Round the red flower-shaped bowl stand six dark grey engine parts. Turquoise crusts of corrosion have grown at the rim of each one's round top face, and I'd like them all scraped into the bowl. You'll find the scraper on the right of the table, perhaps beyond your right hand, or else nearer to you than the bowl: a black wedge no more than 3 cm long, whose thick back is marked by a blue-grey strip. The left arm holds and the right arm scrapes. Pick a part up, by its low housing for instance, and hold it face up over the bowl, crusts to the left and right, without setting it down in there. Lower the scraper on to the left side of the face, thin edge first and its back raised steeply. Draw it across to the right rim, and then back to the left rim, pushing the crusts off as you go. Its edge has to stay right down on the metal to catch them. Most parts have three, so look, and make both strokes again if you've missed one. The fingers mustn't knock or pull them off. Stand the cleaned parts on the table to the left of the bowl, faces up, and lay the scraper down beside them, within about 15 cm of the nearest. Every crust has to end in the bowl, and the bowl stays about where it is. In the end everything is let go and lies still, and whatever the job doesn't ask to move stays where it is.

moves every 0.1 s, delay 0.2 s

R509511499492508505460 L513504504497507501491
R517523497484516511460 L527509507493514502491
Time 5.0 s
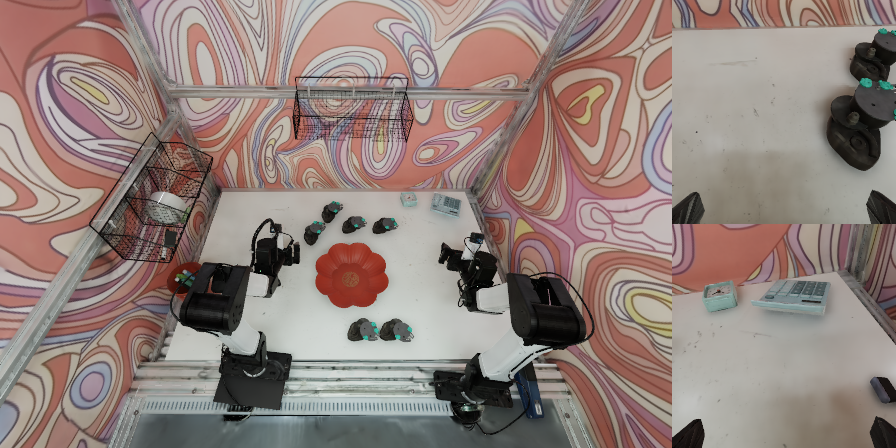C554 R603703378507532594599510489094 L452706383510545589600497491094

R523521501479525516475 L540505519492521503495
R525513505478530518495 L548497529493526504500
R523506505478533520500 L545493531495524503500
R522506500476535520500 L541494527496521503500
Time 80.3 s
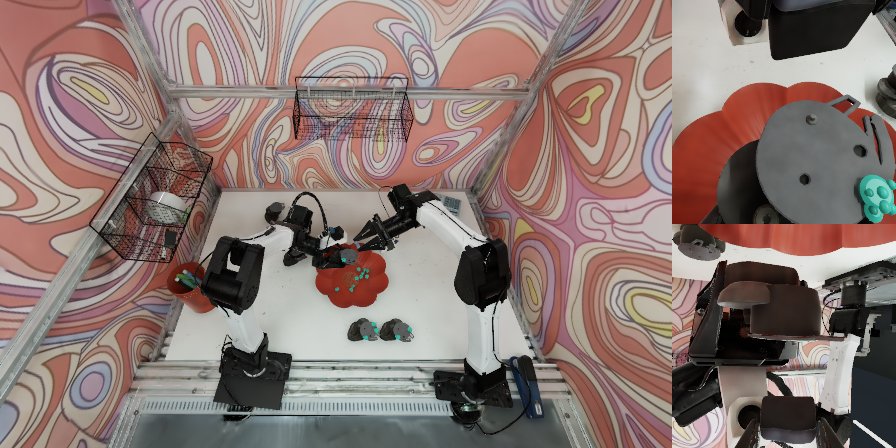C554 R512674358413539471533504406030 L505696360586550493496494400056

R494540499498500495490
R493543497497499495490
R487538494497498495490
R481530493497496495490
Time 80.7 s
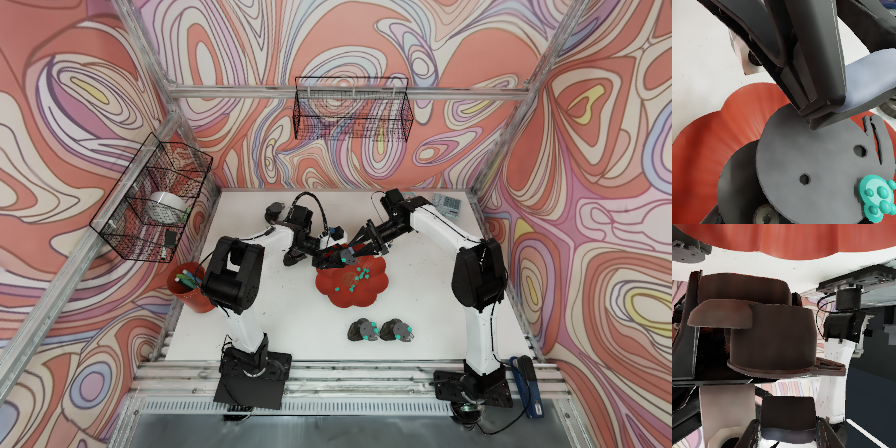C554 R509678355413539468536504407030 L505696360586551493496493400056

R478523492498496495490
R476520491498495495490
R488509485497497494490 L502498502
R500499479497499494490 L502498501
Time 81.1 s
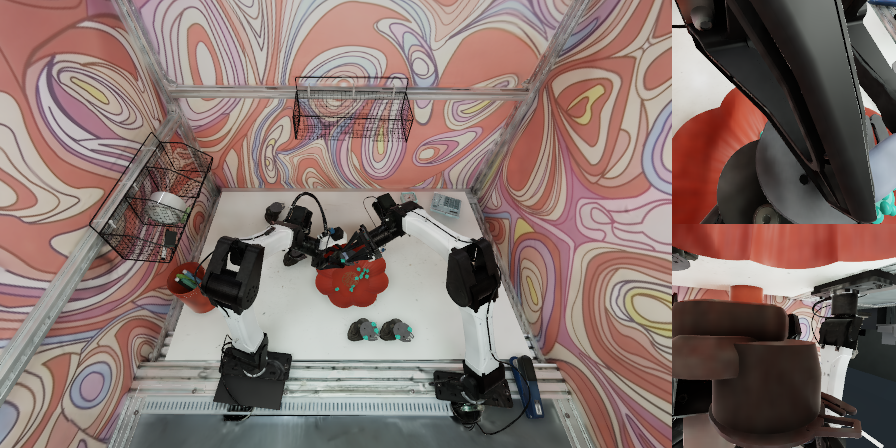C554 R504682353415539465539503408030 L505696360586551493496493400056

R508491482497500494490 L502498502
R509481486499501495490 L502498501
R510477497502502497490 L502499500
R512479503502502498490
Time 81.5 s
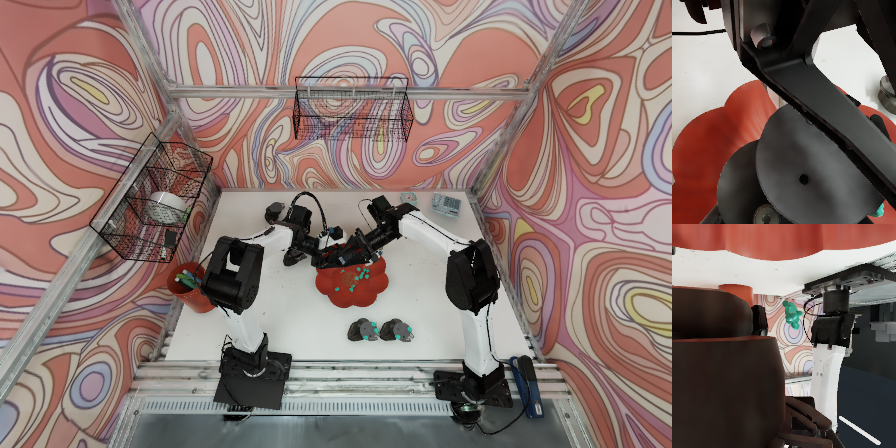C554 R502680349416539462542500409030 L505696361586551494497494400056

R528494522502507497490
R545507539501511497490
R547515540500512497490
R539516533500510497490
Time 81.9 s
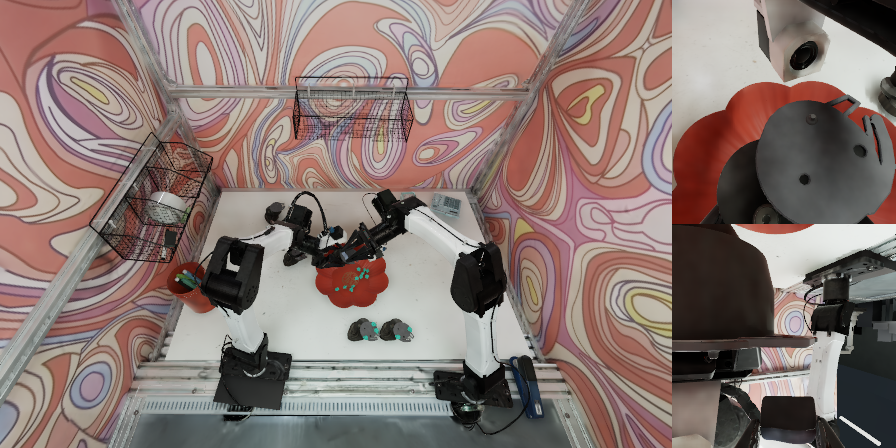C554 R506673351415539465539501408030 L505696361586551494496494400056

R519516515499504497490
R505515503499500497490
R501515500498499497490
R501515500498499496490
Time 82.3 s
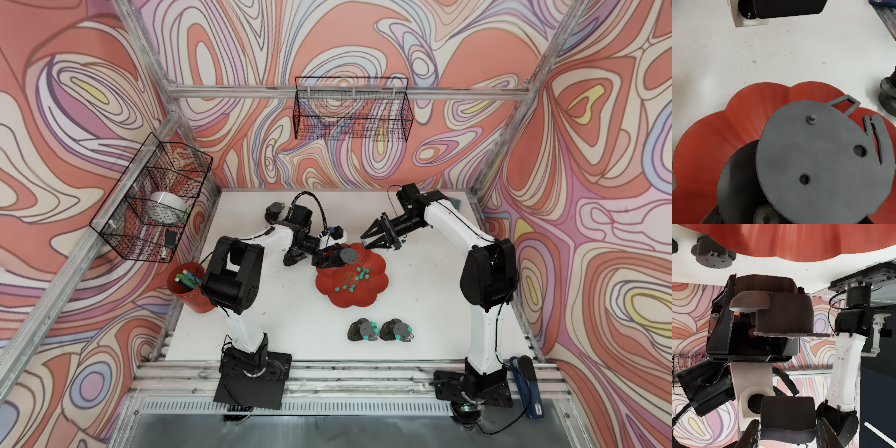C554 R518674361411539476527503404030 L505696361586551494496494400056

R501515500498499496490
R500515501498499497490
R500514501499500497490
R500509501
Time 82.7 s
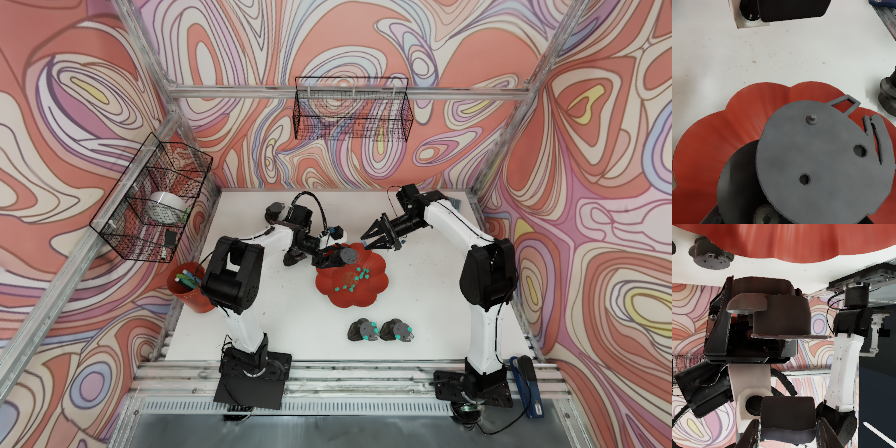C554 R519675360412540475528502404030 L505696361586551494496494400056

R500504500
R500502499
hold
hold
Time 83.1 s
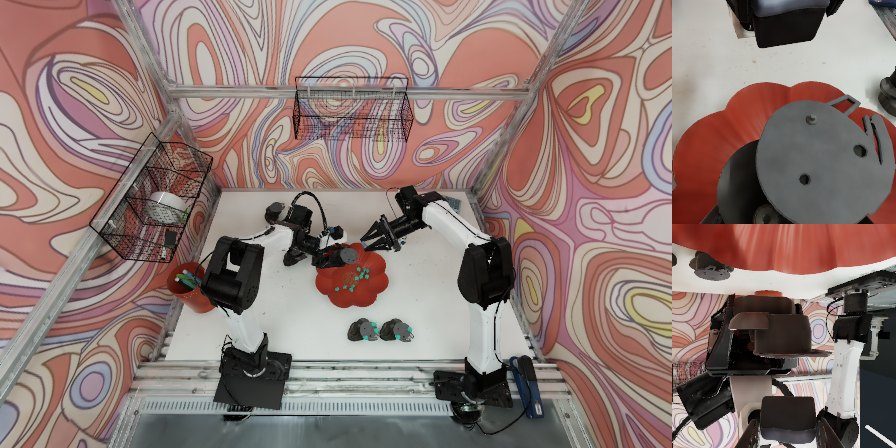C554 R519677361413541475528501404030 L505696361586551494496494400056

hold
hold
hold
R500498499
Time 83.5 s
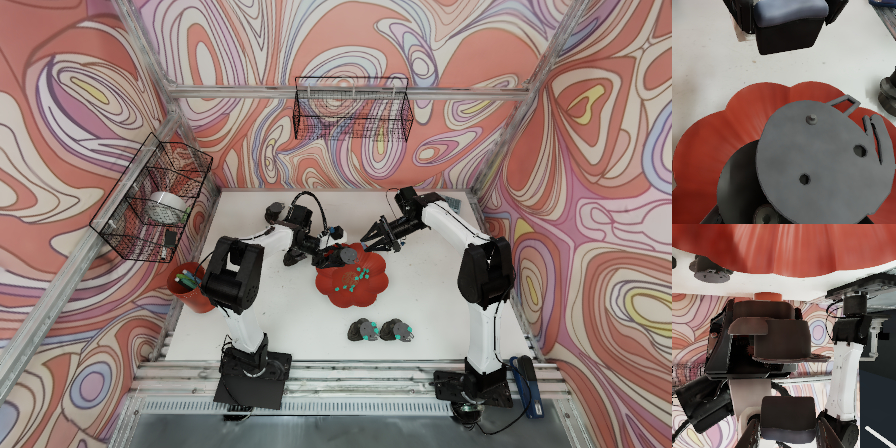C554 R519678361413542475528501404030 L505696361586551494496494400056

R500498499
R500497500
R500497500
R500496500
R500497500 L485503496500497500490
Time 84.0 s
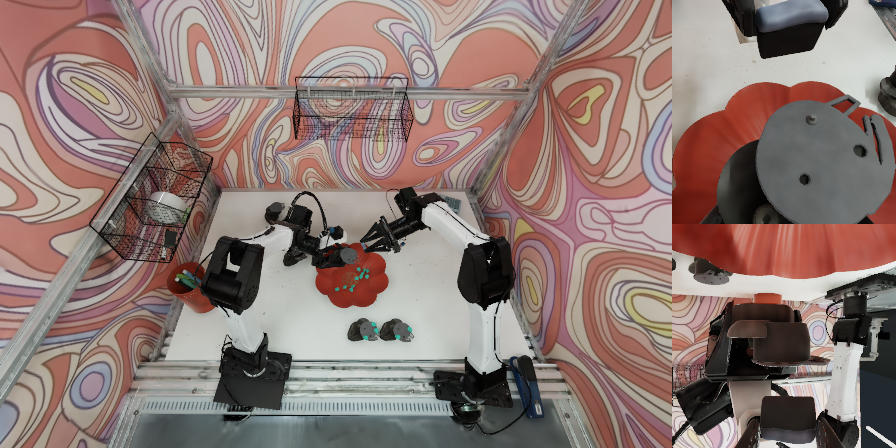C554 R519678361413542475528500404030 L505696361586551494496494400056

R500497500 L471507493501495500490
R500496500 L448512485501488500490
R500496500 L432516482501482500490
R500497500 L426517479502478500490
R500497500 L428516481505477500490
R500497500 L431521485507477500490
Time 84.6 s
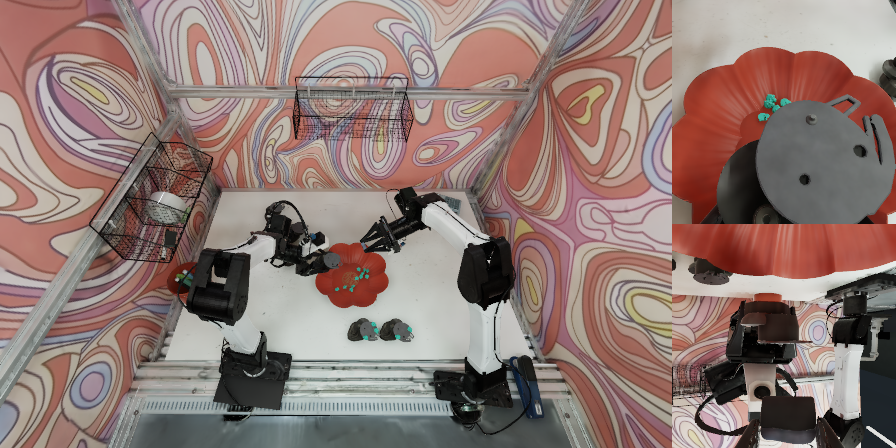C554 R519678361413542475528500404030 L488699357585551507512493401056

R500497500 L432528489508477501490
L448543489505482500490
L463553487502487500490
L484551487499494499490
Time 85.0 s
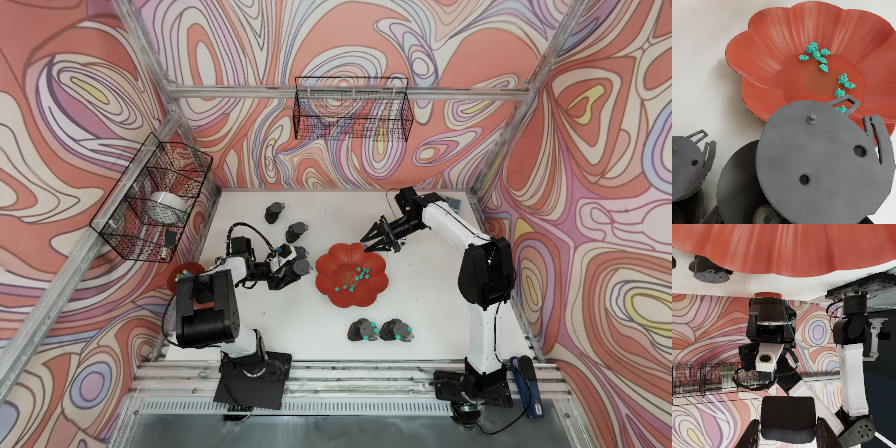C554 R519678361413542475528501404030 L464705353579551534541497409056

L496543489498498498490
L498523497502500500490
L497510502504500501490
L497504501504500501490
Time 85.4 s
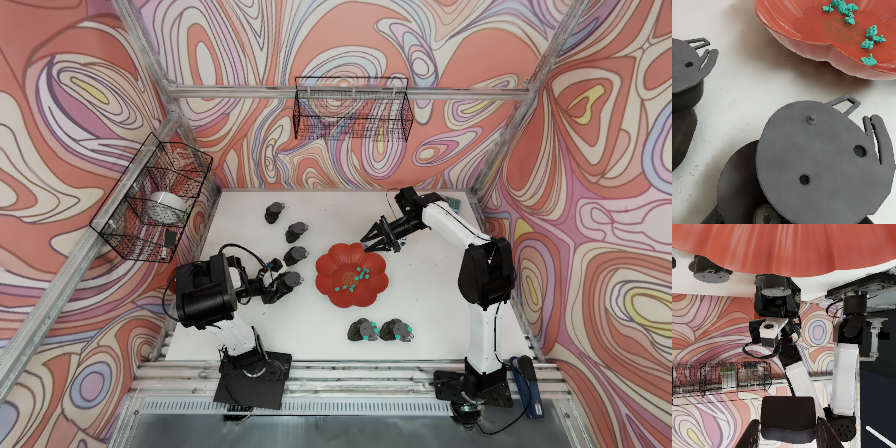C554 R519678361413542475528501404030 L458720350576552538548493413056

L499505498
L500505496
L500505494
L501506493498500498490
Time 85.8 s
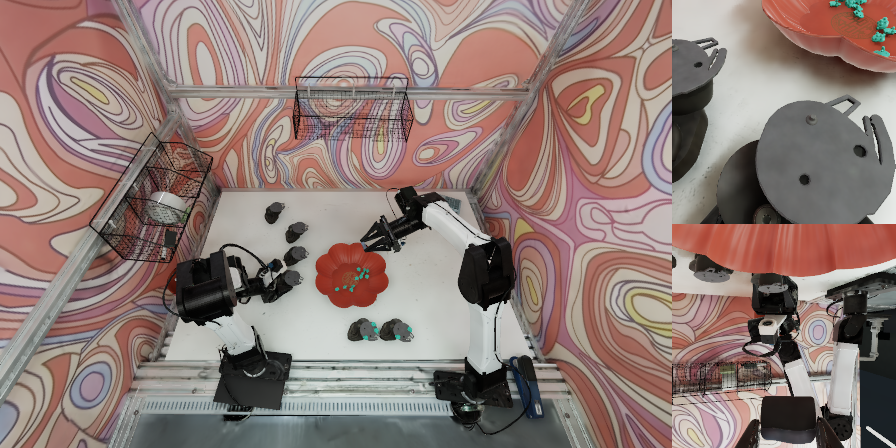C554 R519678361413542475528501404030 L457720352576551541548499412056

L501506493498500498490
L502506493497500498490
L502504494497500498490
L502502496
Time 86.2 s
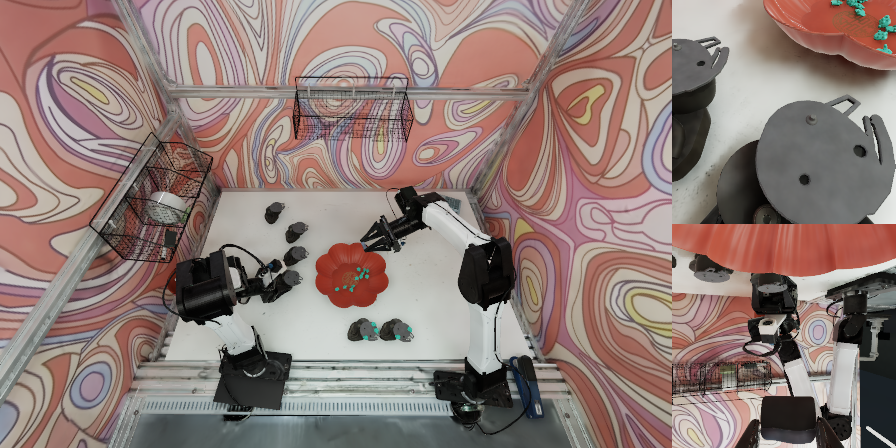C554 R519678361413542475528501404030 L457721352575551541548500412056

L501501497
L501501497
L501501498
hold
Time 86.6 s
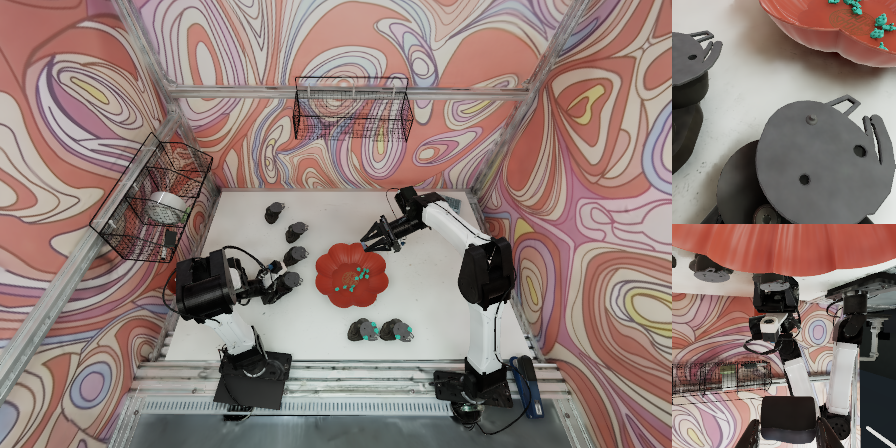C554 R519678361413542475528501404030 L457721351576551540548498412056

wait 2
L500500500500500500530
L500500500500500500530
L498489488496501498526
L495482475491502499500
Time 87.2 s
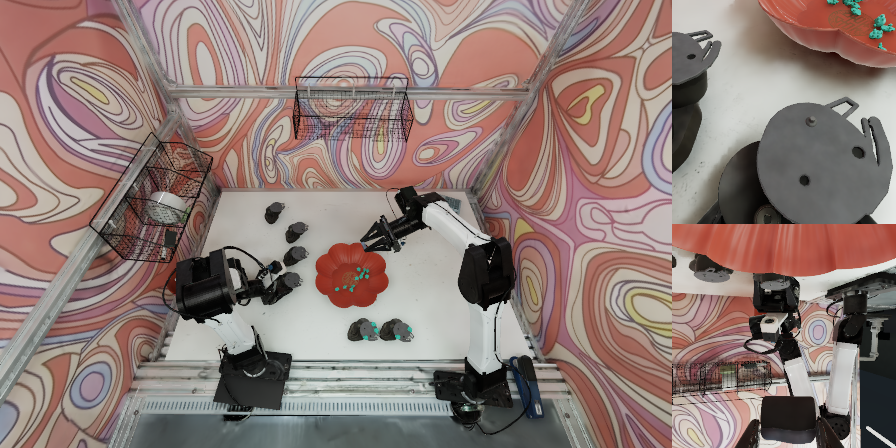C554 R519678361413542475528501404030 L457721351576551540548498412059

L485461479493501501500
L479444486496500502500
L493442484496501504500
L512447477495502504500
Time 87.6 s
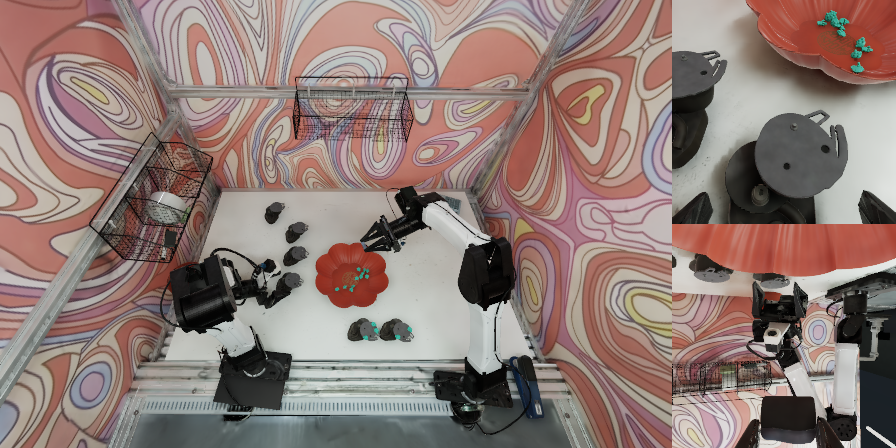C554 R519678361413542475528501404030 L454712349578548541549495413085

L539469463491503503500
L553487459488503504500
L558504457487501505500
L553513463487497507500
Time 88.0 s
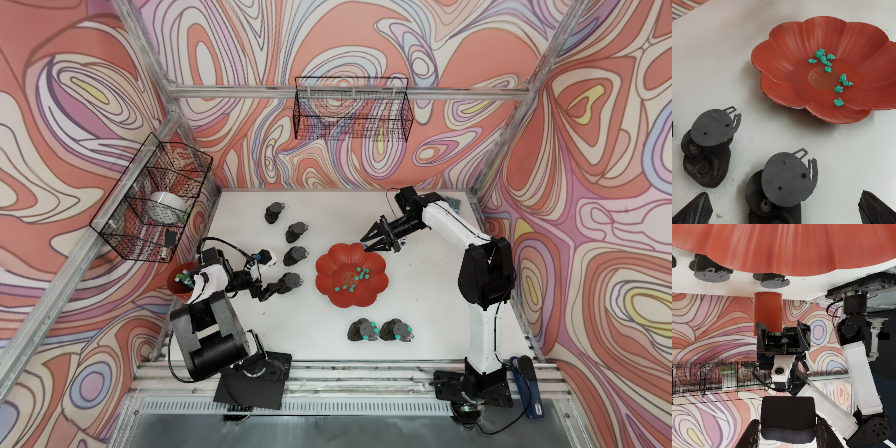C554 R519678361413542475528501404030 L458693344578547542546503411085

L548511473492493509500
L547507483496490508500
L550499488500489504500
L554494493502487500500
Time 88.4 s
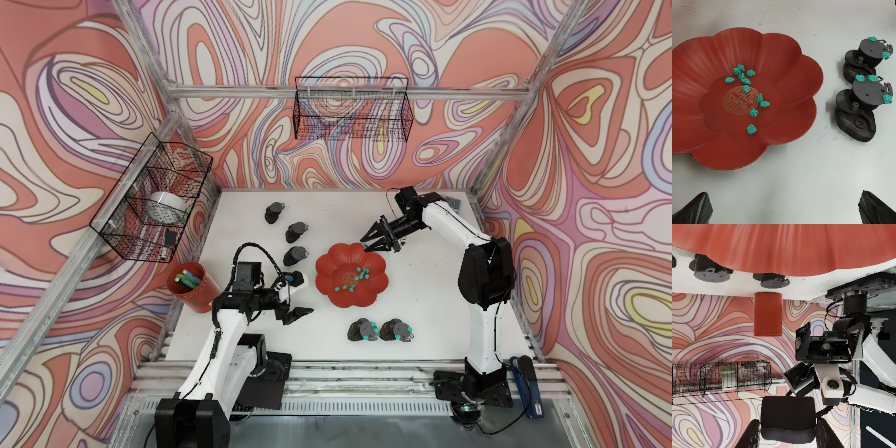C554 R519678361413542475528501404030 L481693324582552525530500404085

L555499494503487499500
L556504495504487497500
L540520505504484499500
L526527513505483500500
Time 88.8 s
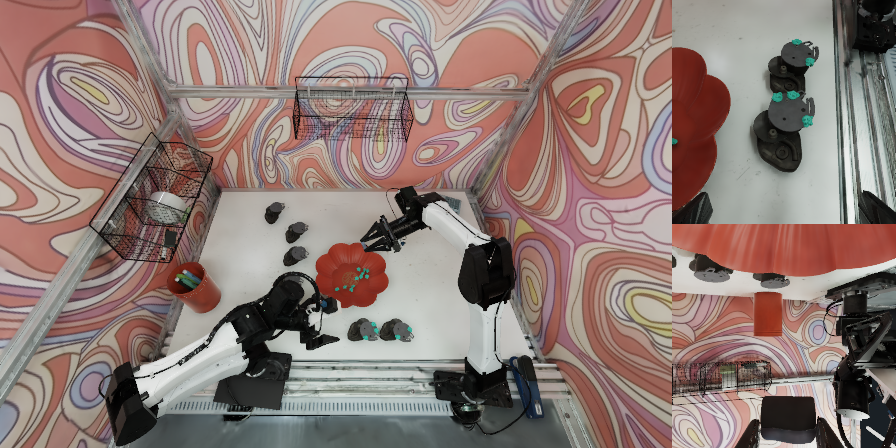C554 R519678361413542475528501404030 L501697306582557508512497401085

L515510523508482496500
L512492526509485492500
L511479525510487489500
L509480523509489491500
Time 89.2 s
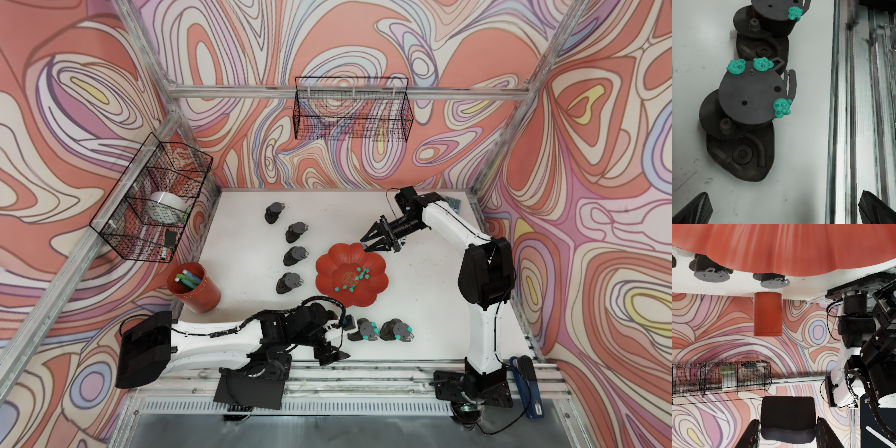C554 R519678361413542475528501404030 L506711301574566508516494401085

L505485520508490493500
L504488519508490495500
L502490516507491496500
L501493514505493498500
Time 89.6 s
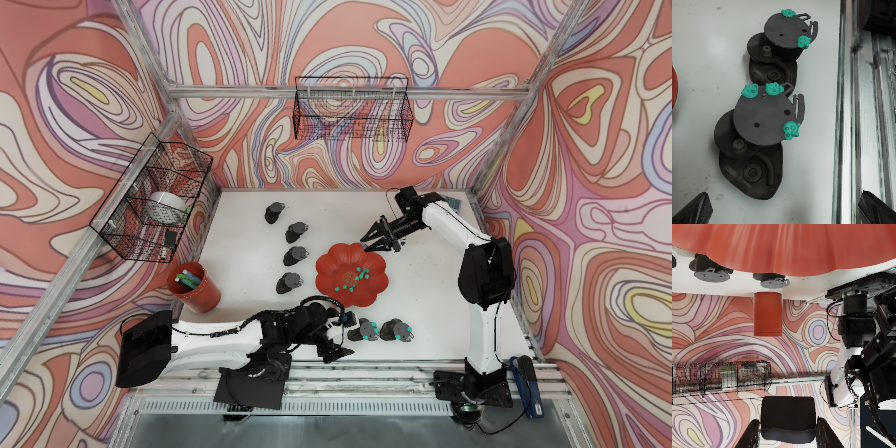C554 R519678361413542475528501404030 L509708303578561512519495402085

L499497510504495499500
L499500506502497500500
L499501503
L499501501
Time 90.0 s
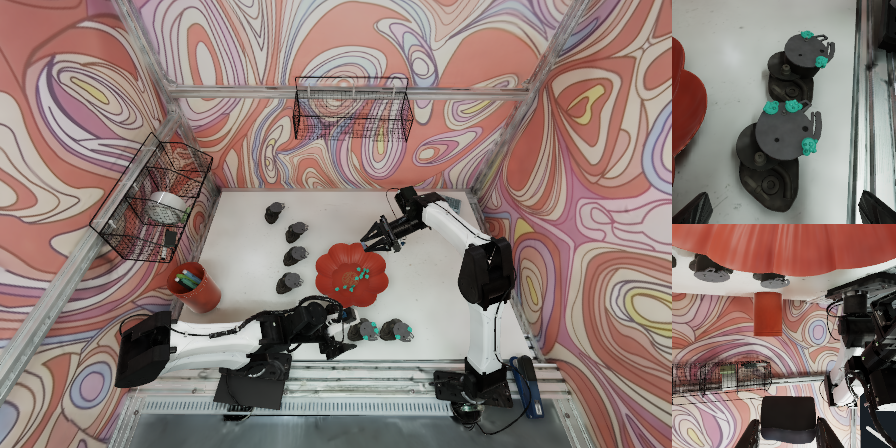C554 R519678361413542475528501404030 L509706306579558519524499403085

hold
hold
hold
hold
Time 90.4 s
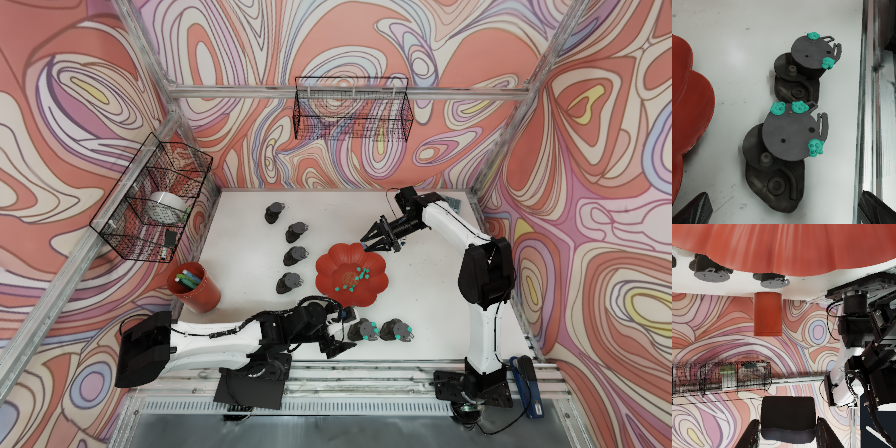C554 R519678361413542475528501404030 L509705307579558521526500403085

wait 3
L509506503501499498500
L518511507502498495500
L520521508502498496500
L519524506501498497500
L519510507503498494500
L521497508504498491500
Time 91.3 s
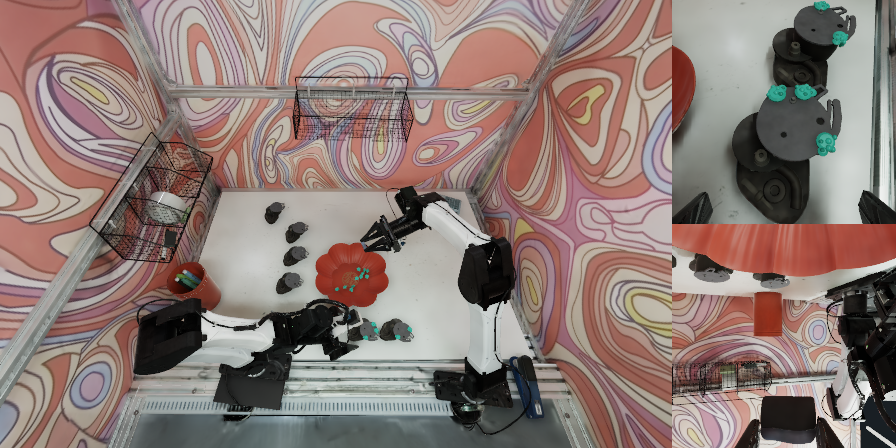C554 R519678361413542475528501404030 L511715307575563520526499404085

L518493508504498491500
L515495506503499492500
L513497505502499494500
L512500504502499495500
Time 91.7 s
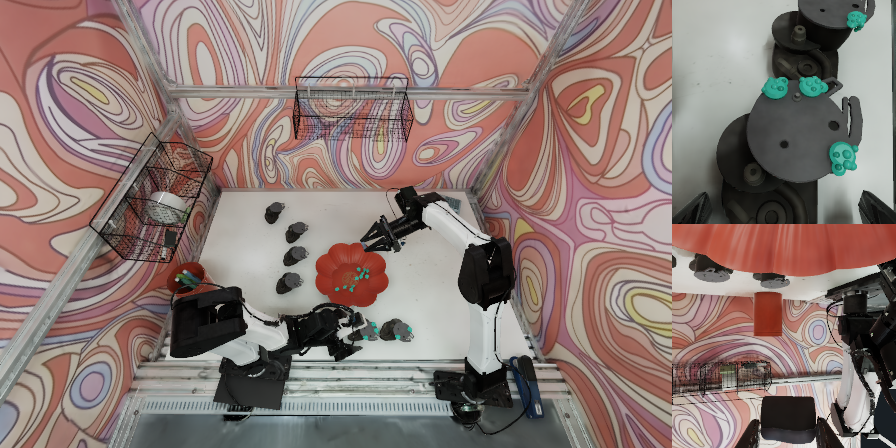C554 R519678361413542475528501404030 L514720308576562521527500404085

L511502504502499496500
L510504504501499498500
L509500504501499497500
L506499502
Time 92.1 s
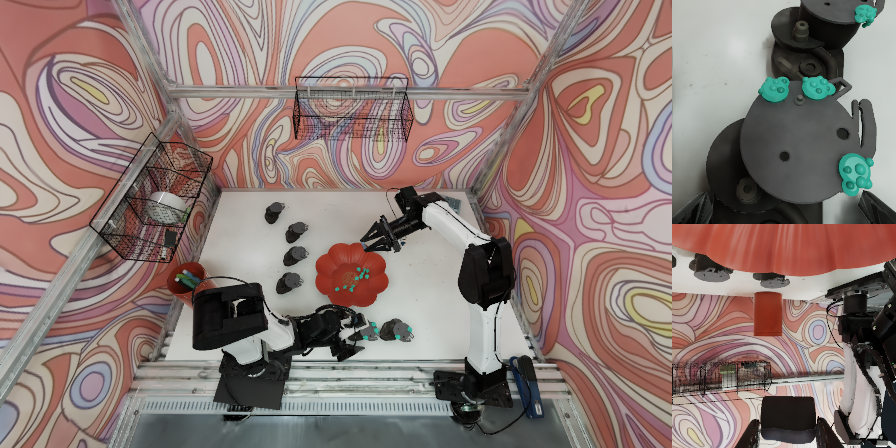C554 R519678361413542475528501404030 L516723309577560522528500404085

L504499502
L503499501
L503499501
L503499501
